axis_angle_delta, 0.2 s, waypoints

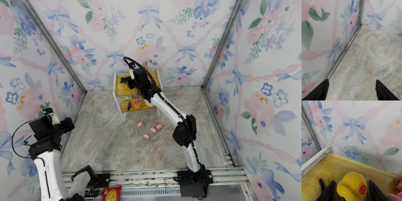R 519 55 363, 84 48 -27, 49 -87 0, 51. L 252 433 280, 75 34 -57, 42 -91 0, 77. Camera -100 -71 892, 62 1 -78, -3 -100 -3

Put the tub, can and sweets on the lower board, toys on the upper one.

right position: -0.1 0.0 0.5; rotation: 0.42 -0.91 0.01 0.5; gripper: 5.1
left position: 0.0 0.0 0.0; rotation: -0.92 0.35 -0.17 0.1; gripper: 7.7
